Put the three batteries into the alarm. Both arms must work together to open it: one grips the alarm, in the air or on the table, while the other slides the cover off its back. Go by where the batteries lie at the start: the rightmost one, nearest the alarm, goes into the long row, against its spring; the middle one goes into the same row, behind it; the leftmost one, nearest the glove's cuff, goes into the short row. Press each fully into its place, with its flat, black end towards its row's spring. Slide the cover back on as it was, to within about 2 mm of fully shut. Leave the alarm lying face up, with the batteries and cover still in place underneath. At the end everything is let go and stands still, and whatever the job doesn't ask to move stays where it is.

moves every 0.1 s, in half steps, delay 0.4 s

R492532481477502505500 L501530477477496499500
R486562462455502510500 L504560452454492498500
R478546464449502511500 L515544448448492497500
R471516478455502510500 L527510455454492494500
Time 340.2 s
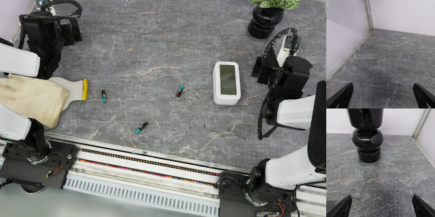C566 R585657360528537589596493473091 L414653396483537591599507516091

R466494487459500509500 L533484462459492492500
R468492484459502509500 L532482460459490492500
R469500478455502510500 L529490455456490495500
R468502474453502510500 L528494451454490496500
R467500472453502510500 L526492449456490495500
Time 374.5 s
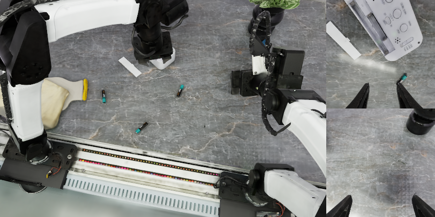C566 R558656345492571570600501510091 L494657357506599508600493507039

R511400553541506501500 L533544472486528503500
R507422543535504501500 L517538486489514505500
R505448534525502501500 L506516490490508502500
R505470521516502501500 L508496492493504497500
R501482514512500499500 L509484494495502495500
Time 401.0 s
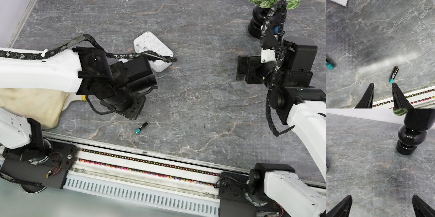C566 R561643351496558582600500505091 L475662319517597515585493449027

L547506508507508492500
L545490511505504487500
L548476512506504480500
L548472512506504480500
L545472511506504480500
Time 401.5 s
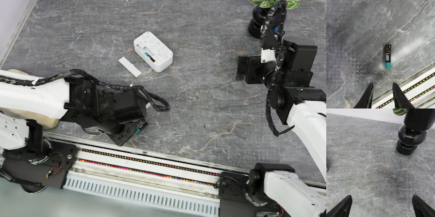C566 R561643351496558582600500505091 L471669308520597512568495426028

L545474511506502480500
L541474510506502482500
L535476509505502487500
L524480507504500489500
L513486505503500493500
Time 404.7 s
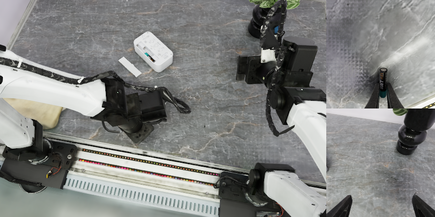C566 R561643351496558582600500505091 L480677311513598512567500426009

L481520496495498507492
L481504496498498500492
L481486496501498494492
L478458493501506484492
L479428488503512475492
L482414492503534475492
L476420495501552484492
L468450530498566509492
L462470559498574527492
L475472591495578536492
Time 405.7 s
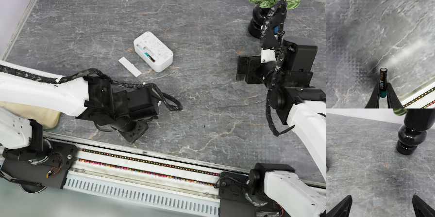C566 R561643351496558582600500505091 L479670311524596514565495424009

L485468601494584536492
L488470603494590538492
L487472599496594538492
L487478599500596539492
L488482603507596540492
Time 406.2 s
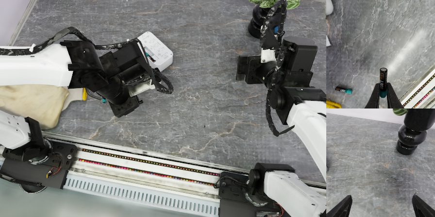C566 R561643351496558582600500505091 L476659327521597509539499408009

L486488605511596541492
L486490607515596540492
L486494605515596540492
L488494605517596539492
L491498598516584535492
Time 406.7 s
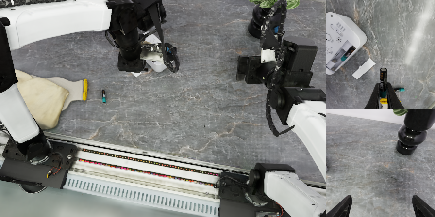C566 R561643351496558582600500505091 L479655354504600508490508401009

L493500592513572532492
L494514565506552527492
L495526544500536520492
L494532518493522516492
L495532505490512512492
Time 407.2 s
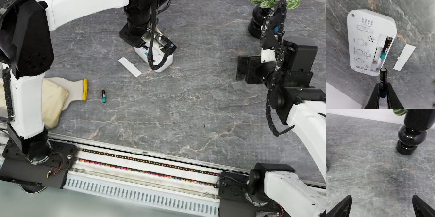C566 R561643351496558582600500505091 L480654377491597523440513421009

L498518500493506506492
L497508497495504503492
L495500495
L495500495
L495500495
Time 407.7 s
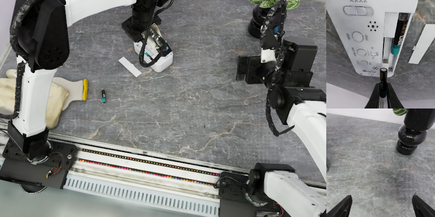C566 R561643351496558582600500505091 L479660385485595526425506434009

L497500495
L497500495
L497500495
L499500494
L499500496
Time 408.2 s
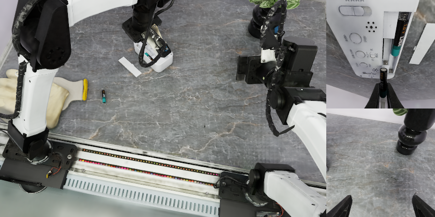C566 R561643351496558582600500505091 L479660385484595526424505435009

hold
hold
hold
hold
L500502492
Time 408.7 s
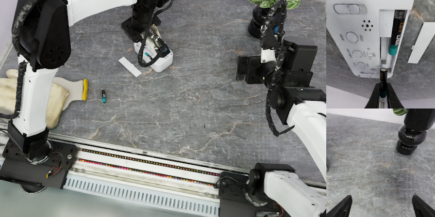C566 R561643351496558582600500505091 L479660385483595525424504435009

L497504486498502498492
L496504480
L493506477496504499492
L496496482
L502486489
L505482495503502495492
L505480495505502495492
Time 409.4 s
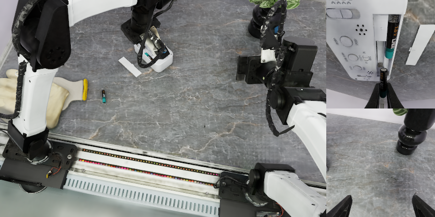C566 R561643351496558582600500505091 L478662383482596522424501435009

L503486495503502495492
L503492495
L503498495502500498492
L503504495500500500492
L503508495
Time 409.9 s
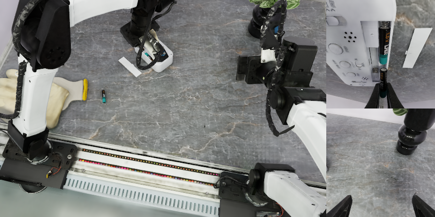C566 R561643351496558582600500505091 L477663382482596521424500436009

L503514497498500502492
L503512495
L503512495
L503512495
L502512498
L502512498
L502512498
L502510498
L500506498
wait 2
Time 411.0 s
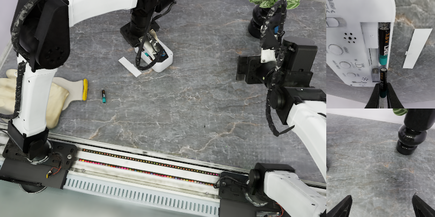C566 R561643351496558582600500505091 L477664382483596521423500436009

hold
L503500497
L505500493498498498492
L506500490
L508500490
L504500491
L503500493
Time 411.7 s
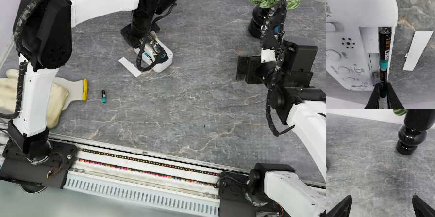C566 R561643351496558582600500505091 L478665382482596520423499436009

L501500496
L501500496
L501500496498500498514
L501500496498500498510
L501500496498500498508
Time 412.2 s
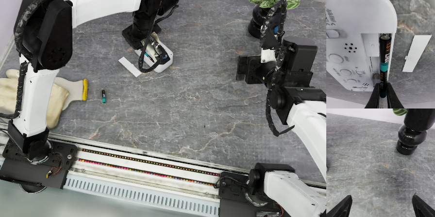C566 R561643351496558582600500505091 L478665381482596520424499435009

hold
hold
hold
hold
hold
hold
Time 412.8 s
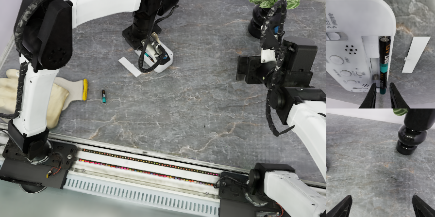C566 R561643351496558582600500505091 L479665380483597519424499435019

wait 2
L500484500503500497500
L500468502507500494500
L500454502508500492500
L500440502512500489500
L500444502512500489500
L500458500508500492500
L500474500505500497500
L498486500
L490484482503484493500
L482484463501468487500
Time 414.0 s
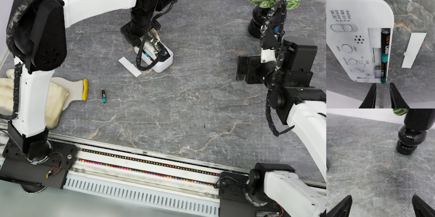C566 R561643351496558582600500505091 L479660380486597522424504435019

L477480450498444480500
L481472451498426474500
L485472458497412468500
L483478459495404468500
L481482459491400469500
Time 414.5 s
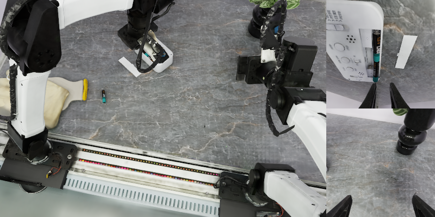C566 R561643351496558582600500505091 L476660376485597519430503429019

L478482464491396469500
L479482468491396467500
L481480469493396467500
L487480476498396464500
L490482482502394463500
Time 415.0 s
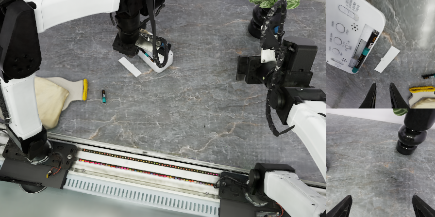C566 R561643351496558582600500505091 L472657367492599510475508404019

L488486482506394460500
L486488485508394459500
L482492481512394461500
L480494482514392460500
L475500479516392462506
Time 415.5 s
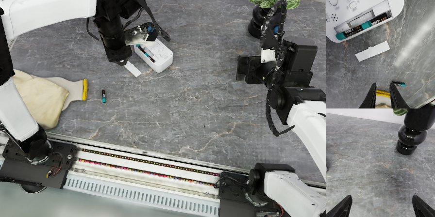C566 R561643351496558582600500505091 L467656359502600504531503405019

L473500477519390463506
L471502480521390465506
L467502481521390467500
L471502478521402467500
L476504475520414469500
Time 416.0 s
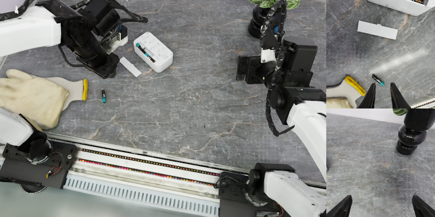C566 R561643351496558582600500505091 L457657348516598513585494448022

L486518483512438481500
L492534492505456495500
L495542507497470507500
L495546513495480515500
L498526519500488510500
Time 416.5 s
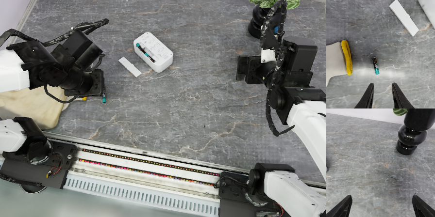C566 R561643351496558582600500505091 L451660336519594529598480498026

L503508522507494505500
L505492523512496497500
L505490523512496497500
L505490521512496497500
L505492521512498497500
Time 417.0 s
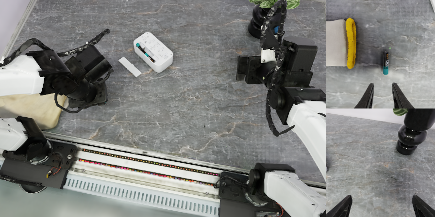C566 R561643351496558582600500505091 L449669333509597524598488514026

L504492520510498498500
L503494514508498498500
L500496508
L499496504
hold
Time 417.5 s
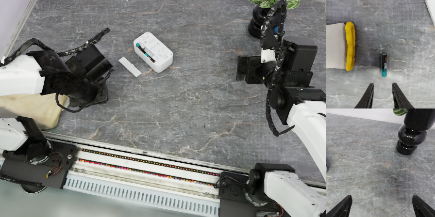C566 R561643351496558582600500505091 L449669334509596526598487514026

hold
hold
hold
L504512499495500503500
L508522500493500506500
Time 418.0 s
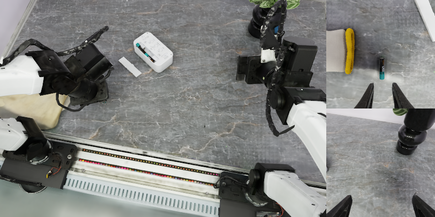C566 R561643351496558582600500505091 L450668336510595530598485515026

L510538500486502511500
L513546501483502514500
L513538503484500512500
L515530501486500509500
L512522499489502506500
L512522497489502506500
L507522496489502505500
L507526494489502505500
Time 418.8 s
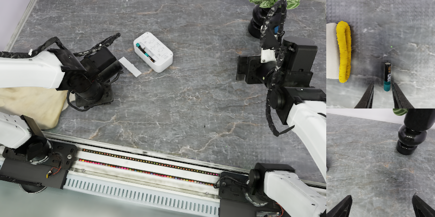C566 R561643351496558582600500505091 L449676336499598521599497516026

L505526495490502502500
L505526495492500500500
L507526494494500499500
L507526494494502499500
L505526495494502499474
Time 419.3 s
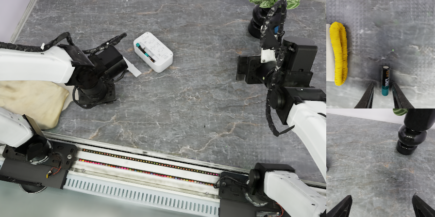C566 R561643351496558582600500505091 L450677336495598518599502516027

L507526494494502499474
L496526493495502503491
L494526489493502504492
L493526487491502506492
L491526486491502506492
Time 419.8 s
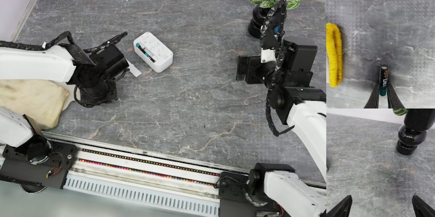C566 R561643351496558582600500505091 L451677337497598518599500516010

L491526486491502506492
L490526484491502506492
L490526484491502506492
L490526484491502506492
L488512484496500501492
L486498485502500498492
L486474485510500490492
L489450488519500482492
L494432489521498475492
L493430487519498475492
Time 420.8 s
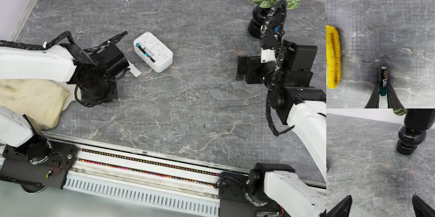C566 R561643351496558582600500505091 L452677338498598519599499516009

L495450487500492492492
L500468490483486506492
L528474516465478520492
L558466541456474522492
L580468556450470515492
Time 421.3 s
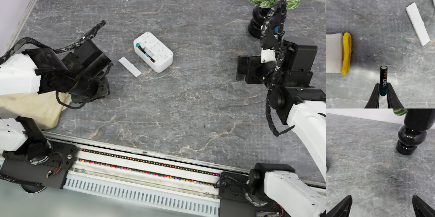C566 R561643351496558582600500505091 L451665338513594532597481516009

L583470554449470509492
L584478547448470497492
L585486545447468491492
L579494542447468481492
L579500542446466477492
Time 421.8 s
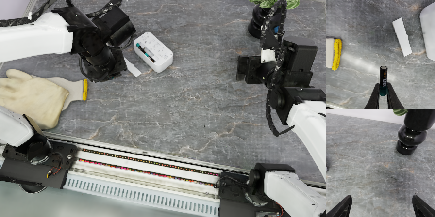C566 R561643351496558582600500505091 L463656349503598518594491533009

L569506544452470476492
L569510553460472476492
L550524534466480483492
L536536517469486490492
L519542492473494498492
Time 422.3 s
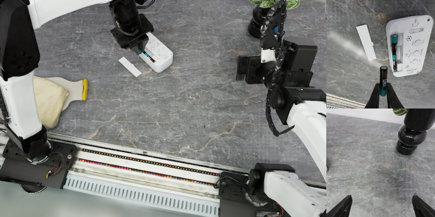C566 R561643351496558582600500505091 L482653367513599497584491554009

L512540481476498503492
L505528476480498502492
L506516480484498501492
L504510481486500501492
L504510481488500501492
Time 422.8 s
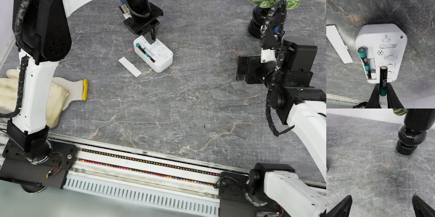C566 R561643351496558582600500505091 L489657378522597488577491564009

L504512481488500501492
L504514481486500501492
L502514483488500501492
L503510487492500500492
L502502491
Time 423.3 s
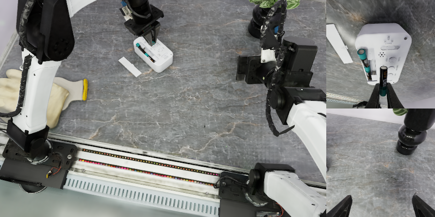C566 R561643351496558582600500505091 L490658377522597486576492564009

L501498496
L501498496
hold
hold
hold
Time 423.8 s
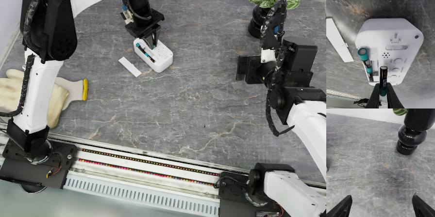C566 R561643351496558582600500505091 L490660375522596481576496565009

hold
hold
L500496502
L500494502
L500494502
L500494502
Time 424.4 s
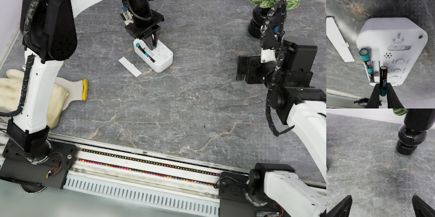C566 R561643351496558582600500505091 L490661375521596480576497565009

L501494504
L501492504
L501492504
L499494496505500503492
L496494491507500505492
L493498485508500508492
L493500485508500510492
L494502493508500508492
L494504501506498507492
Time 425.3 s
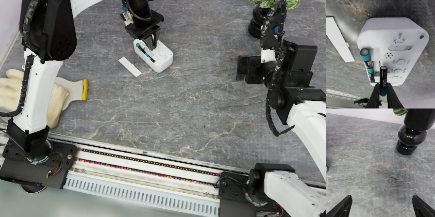C566 R561643351496558582600500505091 L490661375521596480576497565009

L495504505505498505492
L495504505
L495510505
L495514503499500504492
L497516503
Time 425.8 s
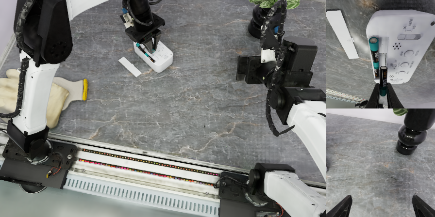C566 R561643351496558582600500505091 L490660371518597483577497564009

L498520502497500505492
L498526502497500507492
L498530502495500507492
L498530502495500507492
L498530502495500505492
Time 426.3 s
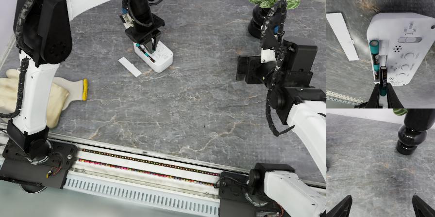C566 R561643351496558582600500505091 L489661372517597484576497564009

L498530502495500505492
L498530502495500505492
L498530500495500505492
L498530500495500505492
L498526502495500505492
L500516502
L501504504
L498494502
L498496500
